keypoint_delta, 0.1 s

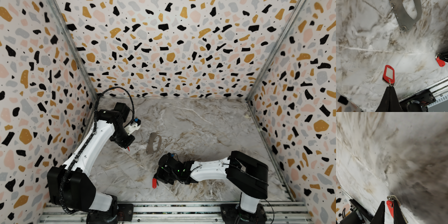R -45 854 280, -61 78 14, 76 63 -18, 13. L -190 700 381, 7 99 10, 82 0 -57, 2. Camera 875, 1 76 64, 100 -2 0

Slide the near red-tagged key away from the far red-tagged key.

R499499500508507499495496502 L500500500496500503504500497
